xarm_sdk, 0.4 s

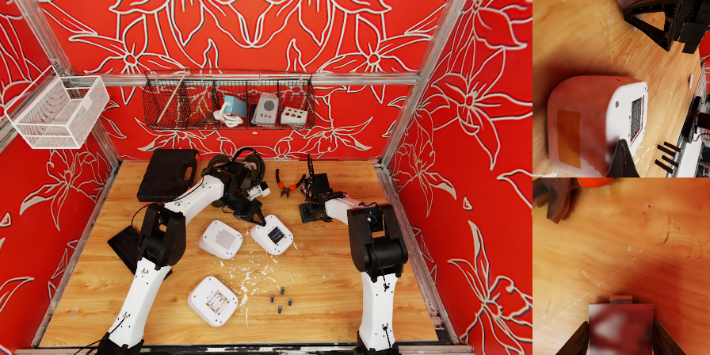R 476 -210 15, 44 10 -89, 24 -97 0, 53. L 406 -36 65, -22 -68 -69, -49 -54 69, 0. Camera -110 -45 873, 67 0 -75, 0 -100 0
right.set_servo_cartesian([475.7, -210.0, 14.9, 179.8, -26.8, 13.9])
right.set_gripper_position(472)
left.set_servo_cartesian([406.3, -35.5, 65.3, 135.4, -12.5, -30.4])
left.set_gripper_position(0)

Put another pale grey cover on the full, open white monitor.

right.set_servo_cartesian([443.4, -180.0, 69.9, 180.9, -35.9, 23.8])
right.set_gripper_position(110)
left.set_servo_cartesian([407.1, -27.0, 44.7, 138.9, -10.4, -30.6])
